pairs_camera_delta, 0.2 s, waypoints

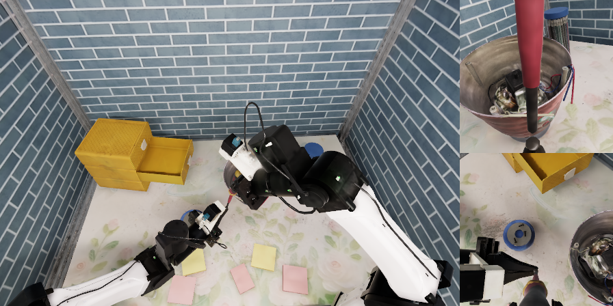R 20 72 568, -53 14 84, 64 -58 50, 22. L -19 172 713, 67 -45 59, 69 66 -29, 3. Camera 861, -1 -65 -76

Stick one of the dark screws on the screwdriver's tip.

R: position x=+1 y=-1 z=-1 rotation rx=+0.1 ry=+0.1 rz=+0.2 grip=-22 | L: position x=+1 y=-2 z=-4 rotation rx=-0.9 ry=-0.8 rz=+0.5 grip=-3
